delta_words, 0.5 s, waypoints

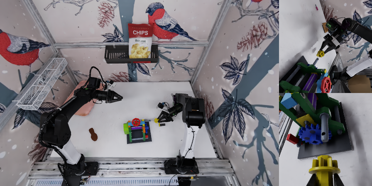R 135 803 416, -81 50 -30, -7 42 90, 19. L -134 637 488, 93 37 7, 37 -87 -32, 31. Camera 881, -1 77 64, 100 1 0

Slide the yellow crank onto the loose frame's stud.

R left 16 up 3 tipleft 4 close 19 L tipaway 0 close 1
